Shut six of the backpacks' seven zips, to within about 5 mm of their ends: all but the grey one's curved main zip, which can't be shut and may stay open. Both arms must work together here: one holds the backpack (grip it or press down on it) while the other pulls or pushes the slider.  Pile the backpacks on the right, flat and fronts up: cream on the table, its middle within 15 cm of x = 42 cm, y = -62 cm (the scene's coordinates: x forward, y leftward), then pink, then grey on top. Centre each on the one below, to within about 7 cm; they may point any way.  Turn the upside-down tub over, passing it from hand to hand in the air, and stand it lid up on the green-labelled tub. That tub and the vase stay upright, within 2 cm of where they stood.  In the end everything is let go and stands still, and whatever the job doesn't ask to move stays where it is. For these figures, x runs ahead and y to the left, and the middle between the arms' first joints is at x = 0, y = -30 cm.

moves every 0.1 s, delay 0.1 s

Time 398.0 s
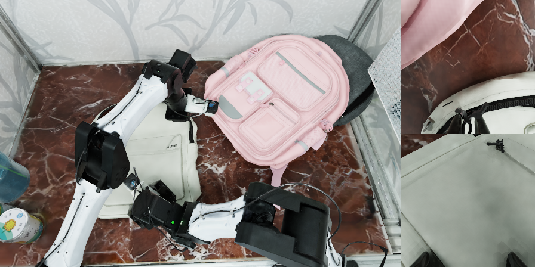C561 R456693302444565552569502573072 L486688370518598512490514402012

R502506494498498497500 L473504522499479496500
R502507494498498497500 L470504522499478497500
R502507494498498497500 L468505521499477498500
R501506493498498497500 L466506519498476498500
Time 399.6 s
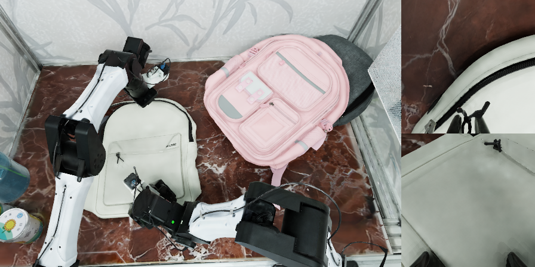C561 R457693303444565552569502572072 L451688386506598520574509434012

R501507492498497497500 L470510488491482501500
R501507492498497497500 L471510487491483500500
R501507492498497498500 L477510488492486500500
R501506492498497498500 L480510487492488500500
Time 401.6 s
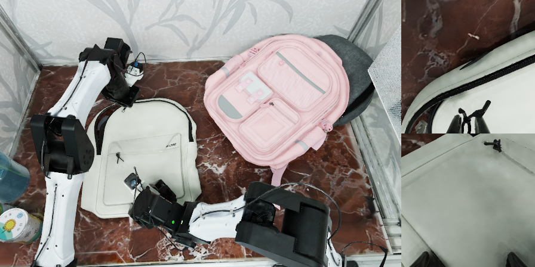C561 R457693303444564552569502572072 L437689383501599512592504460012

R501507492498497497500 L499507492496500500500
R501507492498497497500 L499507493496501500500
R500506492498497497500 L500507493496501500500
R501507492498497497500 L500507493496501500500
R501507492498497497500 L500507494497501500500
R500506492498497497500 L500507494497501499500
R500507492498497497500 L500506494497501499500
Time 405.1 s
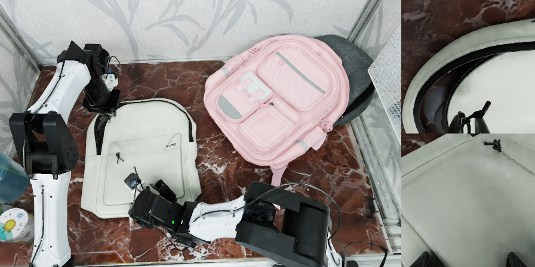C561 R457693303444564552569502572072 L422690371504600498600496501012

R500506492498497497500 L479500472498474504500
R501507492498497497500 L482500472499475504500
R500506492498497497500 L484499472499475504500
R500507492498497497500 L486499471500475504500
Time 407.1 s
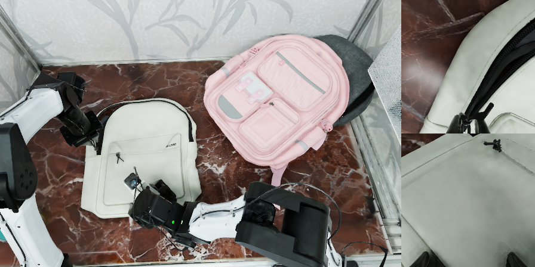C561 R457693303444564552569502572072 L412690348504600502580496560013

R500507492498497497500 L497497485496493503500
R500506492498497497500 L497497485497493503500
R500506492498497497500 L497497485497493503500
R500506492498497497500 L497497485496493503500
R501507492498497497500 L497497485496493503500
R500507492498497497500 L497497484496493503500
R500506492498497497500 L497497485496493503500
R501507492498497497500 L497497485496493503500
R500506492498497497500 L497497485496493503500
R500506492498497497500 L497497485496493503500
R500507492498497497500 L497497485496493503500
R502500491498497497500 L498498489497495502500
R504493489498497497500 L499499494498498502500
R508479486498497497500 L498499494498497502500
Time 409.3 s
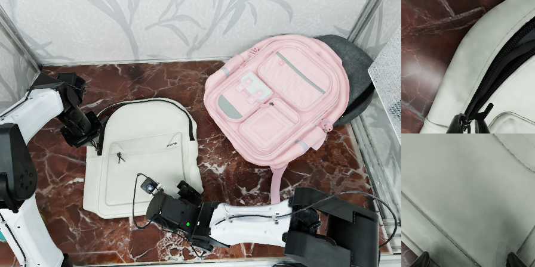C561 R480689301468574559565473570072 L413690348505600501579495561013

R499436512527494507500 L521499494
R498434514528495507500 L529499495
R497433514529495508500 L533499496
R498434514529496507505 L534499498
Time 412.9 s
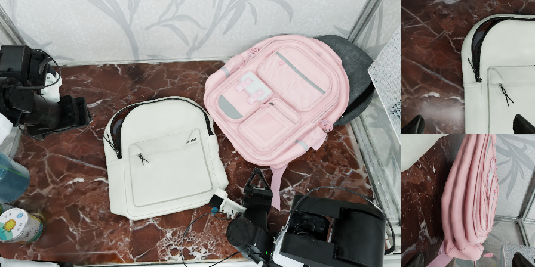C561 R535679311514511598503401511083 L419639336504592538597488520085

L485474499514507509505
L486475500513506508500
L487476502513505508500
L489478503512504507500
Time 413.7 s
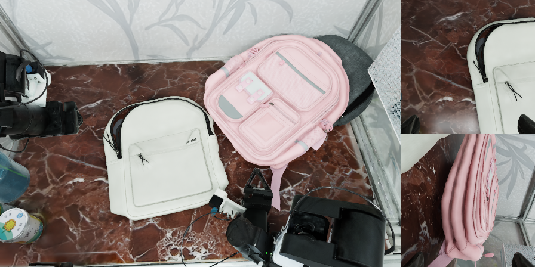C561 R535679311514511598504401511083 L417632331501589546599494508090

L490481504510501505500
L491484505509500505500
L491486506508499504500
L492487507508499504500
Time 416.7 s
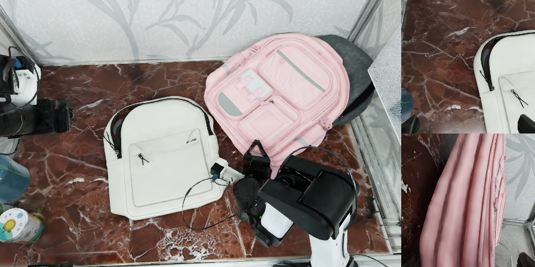C561 R538682333520514597505401514092 L414627333497584554600499508090

R499496512
R498496509
R499496508
R499496508
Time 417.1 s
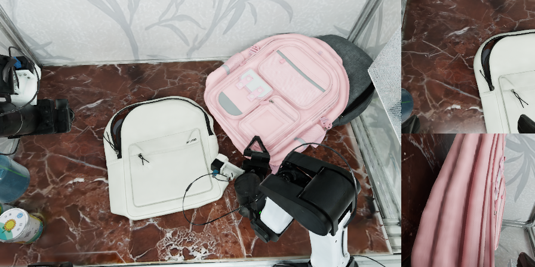C561 R538681335520514597504401513092 L414627332497584554600499508090

R500496507502499500484
R499496505502499500483
R499497503501499500460
R499496502502499500460
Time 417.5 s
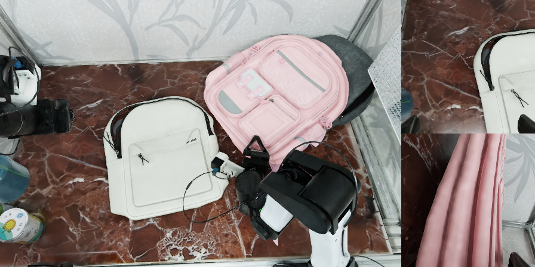C561 R538681337520514597504401513062 L414627332497584554600499508090

R499496502502499500460
R500499501500499499460
R500503500499499499460
R501504500498500499460
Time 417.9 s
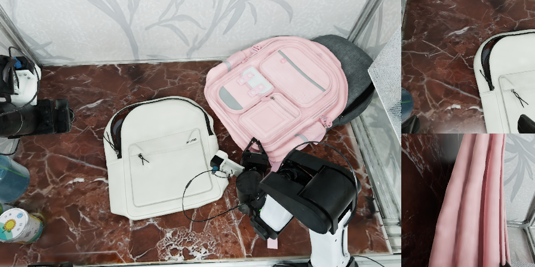C561 R537679337519511598506401510048 L414627332497584554600499508090

R501504500498500499460
R501504500
R501504500
R501504500
R501504499
R501504499
R501504499
R501504499
R501503499
R501503499
R501502499
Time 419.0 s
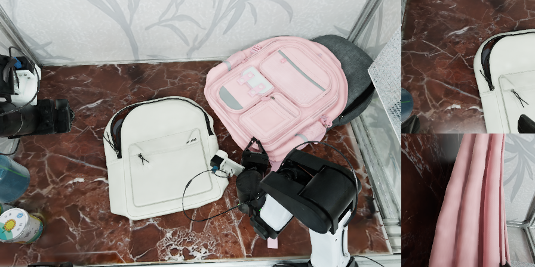C561 R537679337519511597506401510048 L414628332497584554600499508090

R501502499
R501503499
R500503499
R500498499500500499490
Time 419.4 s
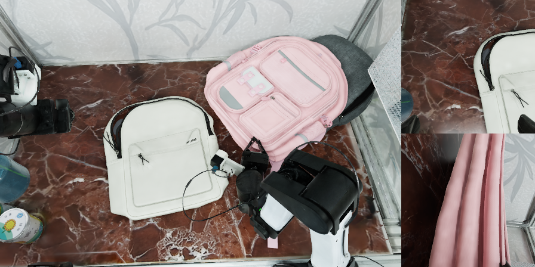C561 R537679337519511597506401510048 L414628332497584554600499508090

R500494498501500499490
R500481497503500498490
R500470496506500497490
R499457494508500496490
R497447494511499495490
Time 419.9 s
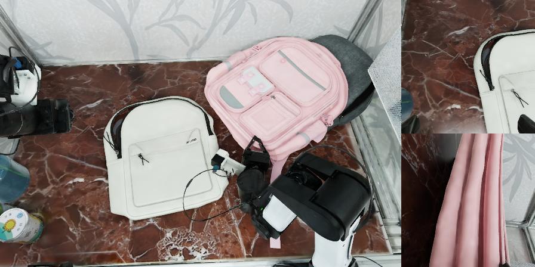C561 R538675337519511598504401510045 L414628332497584554600499508090

R496439492513500496460
R493431490515499498460
R489425486517498501460
R486419482519496503460
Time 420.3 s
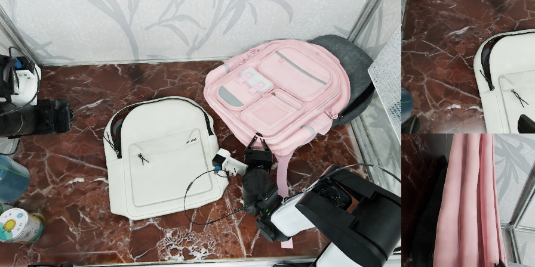C561 R538666334516508598494401509040 L414628332497584554600499508090

R489430487519498506461
R484434482520495510461
R479438476519492512490
R480439474519492514490
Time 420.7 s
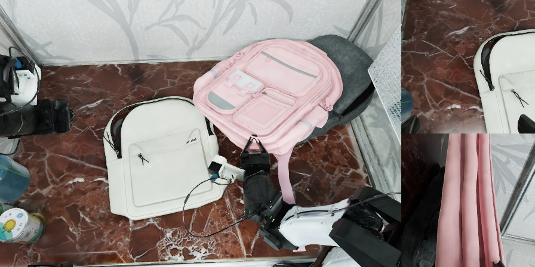C561 R533662328506508600486401509039 L414628332497584554600499508090

R475438473519490517490
R474440472519489519490
R477444474517490519490
R475446472516489520490
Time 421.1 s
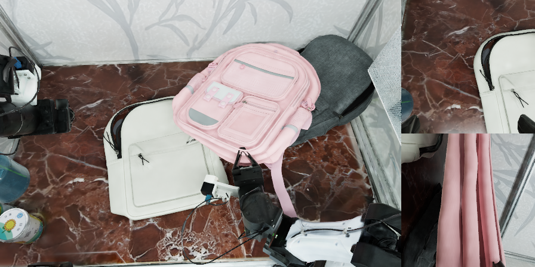C561 R524661319489508599483402506039 L414628332497584554600499508090

R473445473516488522490
R476444476515490523490
R473445476514488524490
R469445476513487525490
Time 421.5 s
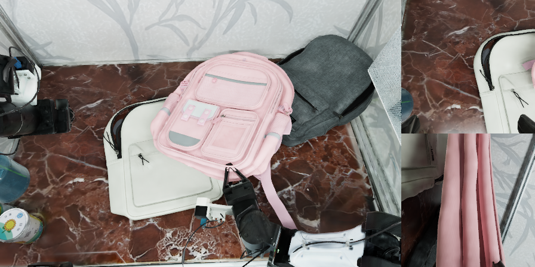C561 R516663310473509596480402504039 L414628332497584554600499508090

R473445480513489526490
R469448481512487527490
R468449483511487528490
R468448483510487529490
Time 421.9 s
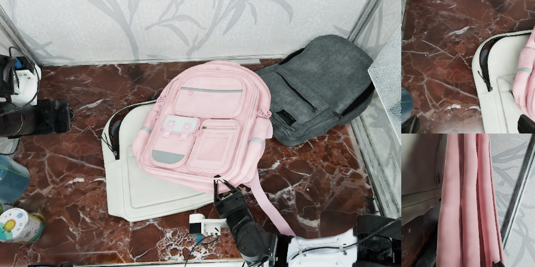C561 R510665305462511592480402503039 L414628332497584554600499508090

R466448482510486528490
R465448482509485527490
R466448483509486526490
R468448484509487525490
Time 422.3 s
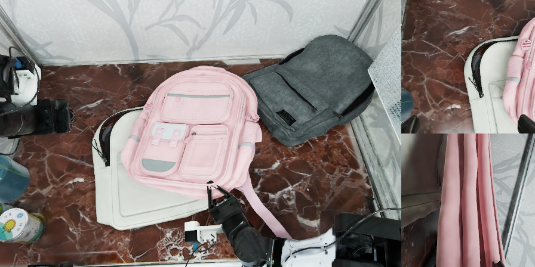C561 R505666302454510588483402502039 L414628332497584554600499508090

R470448486509488524490
R471448487509488524490
R470448486508488524490
R469449485508487524490
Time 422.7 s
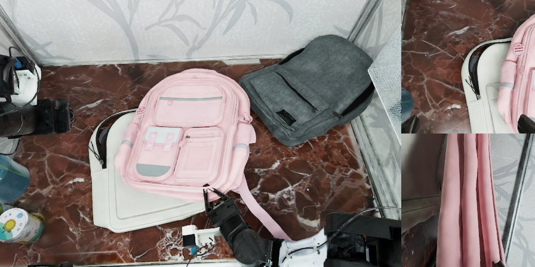C561 R504667301451510587484401502039 L414628332497584554600499508090

R468450484508487523490
R469450485508487523490
R472449486508488523490
R474449487508489522490
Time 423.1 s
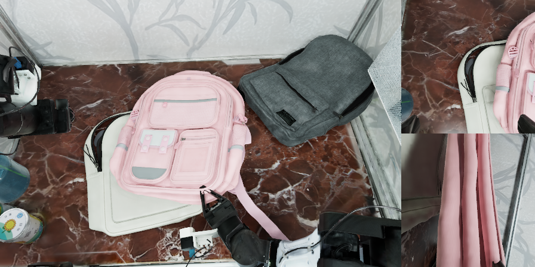C561 R502667300448510585485401502039 L414628332497584554600499508090

R476449487508490522490
R477449488508491522490
R477449488508491522490
R479450490508492522490
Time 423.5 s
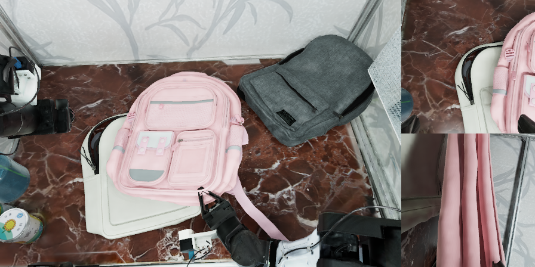C561 R499667299445510583486401502039 L414628332497584554600499508090

R485451494508495521490
R494454500507500521490
R505457507506506520490
R512458513506510520490
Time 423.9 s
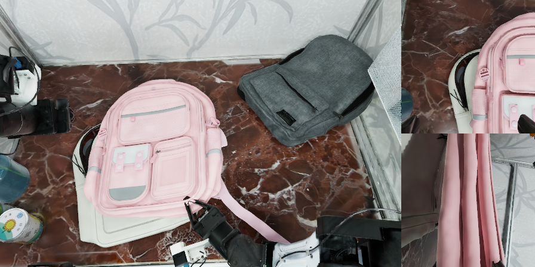C561 R492665294433509574487401499039 L414628332497584554600499508090

R512459513505510520490
R510460510505508520490
R508463508504506519490
R506467505503504518490
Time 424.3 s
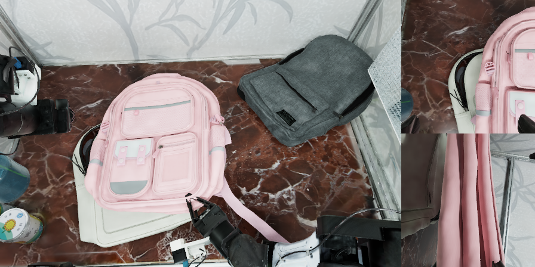C561 R494662296438504578491400497039 L414628332497584554600499508090

R503472502503502515490
R500476499502500513490
R498479498502498512490
R497480497502497511490
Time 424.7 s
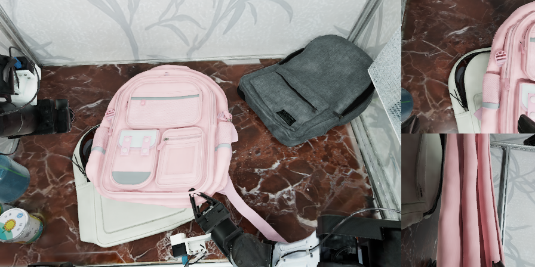C561 R495660297441501581494400497039 L414628332497584554600499508090

R497480497502497511490
R498481498502498511490
R498481498502498511490
R499481498502499510490
R500481499502499510490
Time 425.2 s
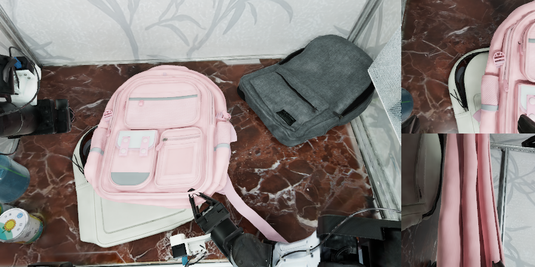C561 R495660297440501580495400497039 L414628332497584554600499508090

R501481500502500510490
R501482500502500510490
R501483500502500510490
R501483500502500510490
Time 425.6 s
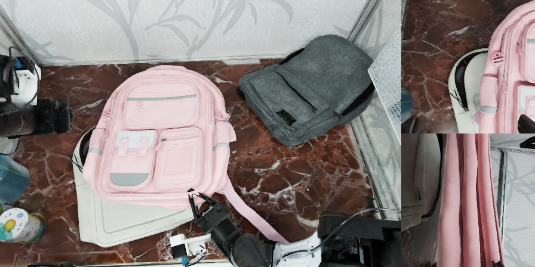C561 R495660296439500579496400497039 L414628332497584554600499508090

R501483500502500510490
R501483500502500510490
R501483500502500510490
R501483500502500510490
R501482500502500509490
R501482500502500509490
R501483500502500509490
R500483499502499509490
R499483499502499510490
R495484497501496510490
R491485495501494510490
R486486493501490510490
R482487491500488510490
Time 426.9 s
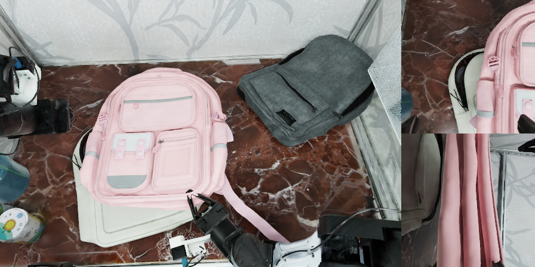C561 R493660295436501577496400498039 L414628332497584554600499508090

R479492490499485510490
R477496488498484510490
R481505490496488507490
R488510492495492506490
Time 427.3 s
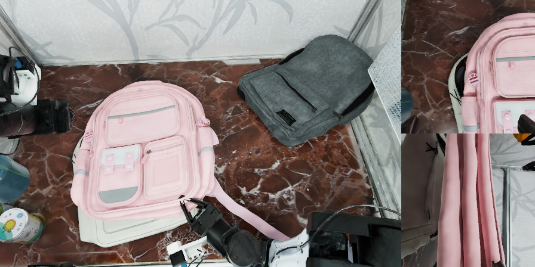C561 R488666293427507568494400504039 L414628332497584554600499508090

R493510495495496506490
R494519495495496502490
R496525494495496498490
R498530493495496495490
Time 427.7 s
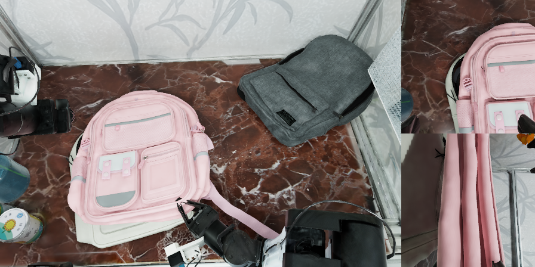C561 R486669294427506568498400507039 L414628332497584554600499508090

R499530492495496493490
R501534491494496491490
R502537491493496489490
R503540492493496488490
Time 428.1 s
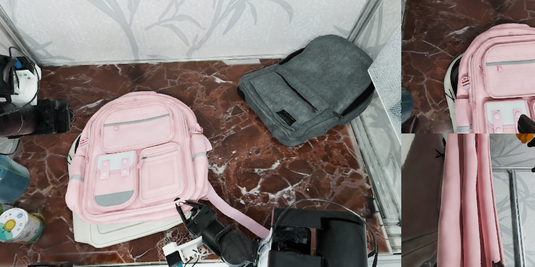C561 R486670294427506568500400508039 L414628332497584554600499508090

R504541491493496487490
R504543491493496486490
R505545490493496484490
R506548490493496483490
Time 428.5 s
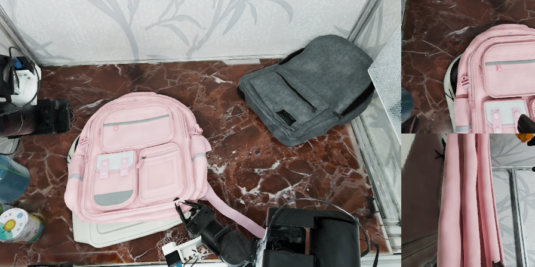C561 R485671294427505568502400510039 L414628332497584554600499508090

R506549489493496483490
R507550489493495482490
R508551489493495481490
R509551488493495481490
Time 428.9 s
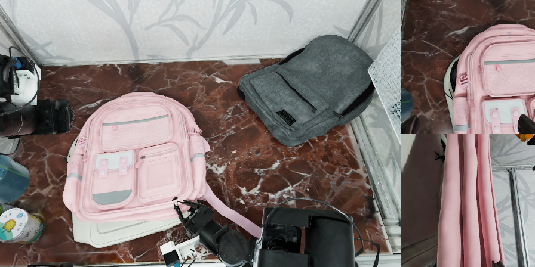C561 R484671294427505568503401510039 L414628332497584554600499508090

R510550488493495481490
R510550488493495481490
R510550488493495481490
R510550488493495481490
R510549488493495481490
R510545489494496482490
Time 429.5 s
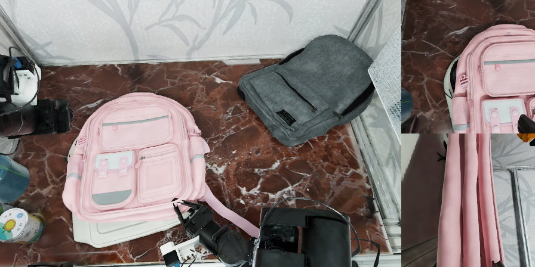C561 R484673294426506567502401512039 L414628332497584554600499508090

R510541490495497482490
R510539492495497483490
R509536493496497484490
R509534494496498484490
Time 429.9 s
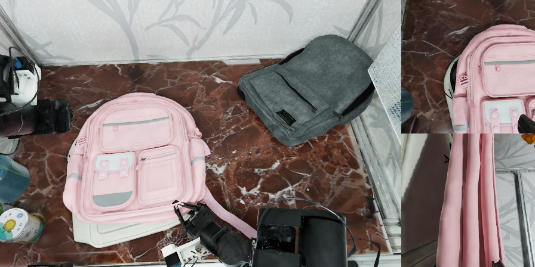C561 R484675293425509566500401513039 L414628332497584554600499508090

R508532495497498485490
R508532495497499485490
R508531495497499485490
R508531496497499485490
R508531496497499485490
R508531496497499485490
R508531496497499485490
R508530496497499485490
R508530496497499485490
R508530496497499485490
R508530496498499485490
R508530496498499485490
R508530496498499485490
R508529497498499485490
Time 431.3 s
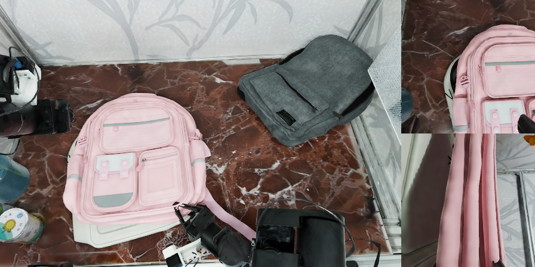C561 R485675292425510566499401514039 L414628332497584554600499508090

R507529497498499486490
R507529497498499486490
R507528497498499486490
R507527498498499486490
R507527498498499486490
R507527498498499486490
R507527498498499486490
R507527498498499486490
R507527498498499486490
R507527498498499486490
R507527498498499486490
R507527498498499486490
R507527498498499486490
R500500500500500500490
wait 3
R500496500
R500492500501500501490
R500481500503500503490
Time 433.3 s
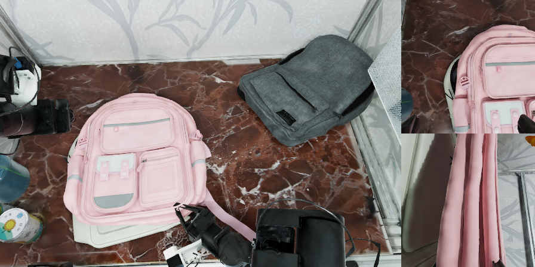C561 R485676292425510565499401514039 L414628332497584554600499508090

R498470501505501505490
R496456502507501508490
R493443504509502511490
R486434504509502514490
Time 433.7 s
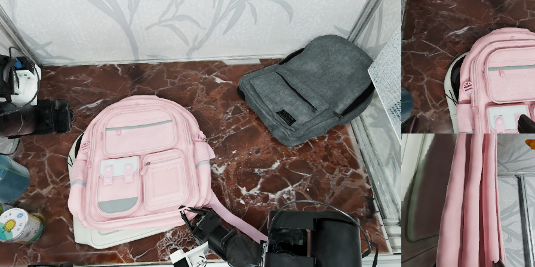C561 R489674290424512563495401513039 L414628332497584554600499508090

R482426502511503517490
R483429504510503519490
R481430505509504521490
R481431509508505523490
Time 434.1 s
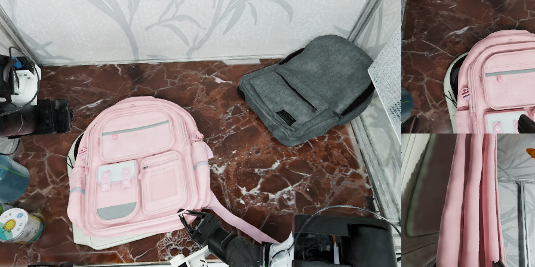C561 R488673288422514561489401510039 L414628332497584554600499508090

R482431510507506523490
R484431512507506524490
R485431513507507524490
R485431513507507524490
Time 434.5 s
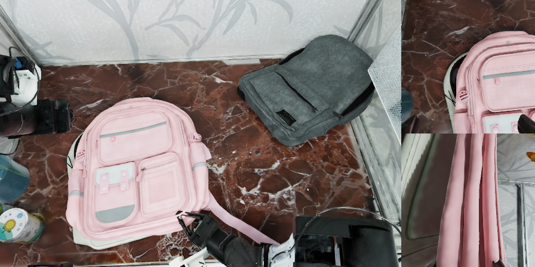C561 R487673287422515561489401510039 L414628332497584554600499508090

R485430513507506524490
R484430511507506524490
R485434508506506524490
R487441505505505522490
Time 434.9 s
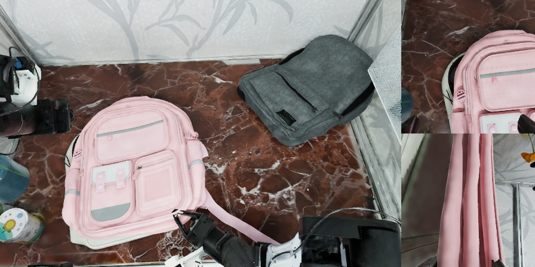C561 R484669287422512561491401507039 L414628332497584554600499508090

R488443504504505522490
R488443503504505522490
R487442503504504523490
R489443504504504523490
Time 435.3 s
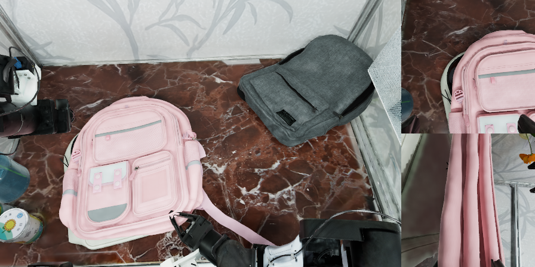C561 R483668286422512562490401506038 L414628332497584554600499508090

R491444506504504523490
R492445507504504523490
R492445507504504523490
R492445507504504523490
R492445507504504523490
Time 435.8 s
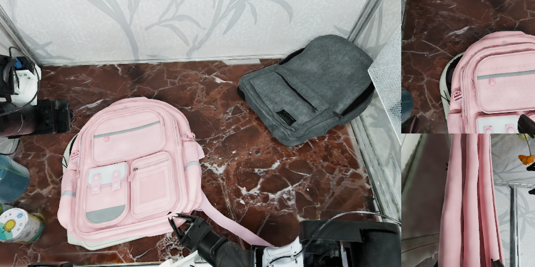C561 R482668285422511562490401506038 L414628332497584554600499508090

R494447507503504522490
R497452506503504521490
R500457504502503520490
R500462503501502518490
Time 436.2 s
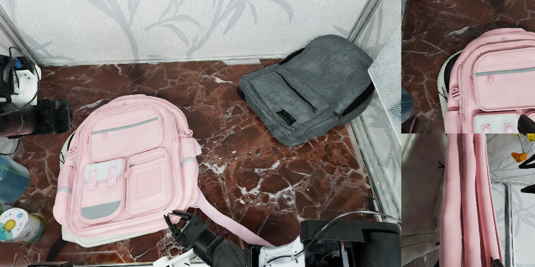C561 R480663287423507564495400504038 L414628332497584554600499508090

R501464501501501517490
R500467500502500516490
R500471500501500515490
R499474499501499514490
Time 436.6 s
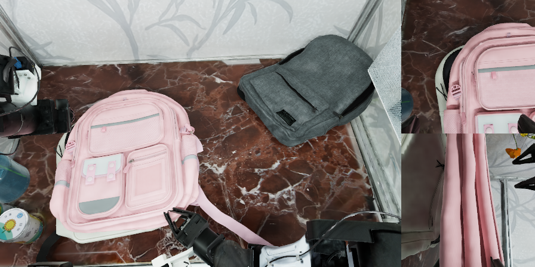C561 R480660287424503565500400504038 L414628332497584554600499508090

R500479499501499511490
R501489498501499507490
R502498498501499503490
R501502498
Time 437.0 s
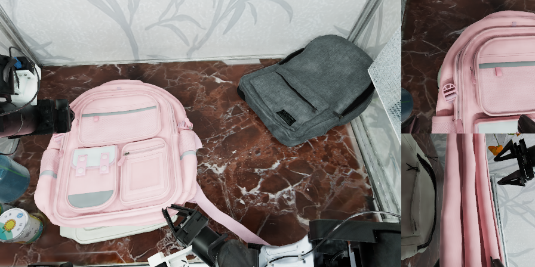C561 R480654287425495565510401504038 L414628332497584554600499508090

R501502498
R502502499
R502501499
R502499499
R502496499
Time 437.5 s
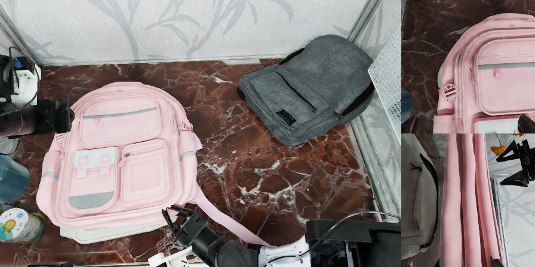C561 R480656287424497565507400504038 L414628332497584554600499508090

R501492500501499504490
R501490500501499504490
R501490500501500505490
R501490500501500505490
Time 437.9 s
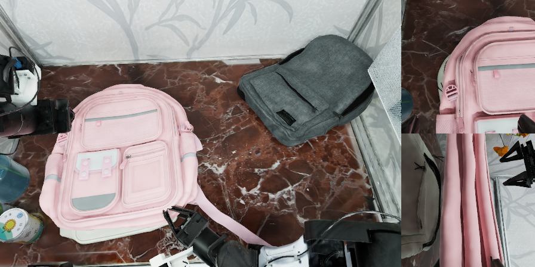C561 R480657287424498565506400504038 L414628332497584554600499508090

R501489501501500505490
R501489501501500505490
R501486501500500505490
R501483501500500505490
R501475501499500506490
R501468500498500507490
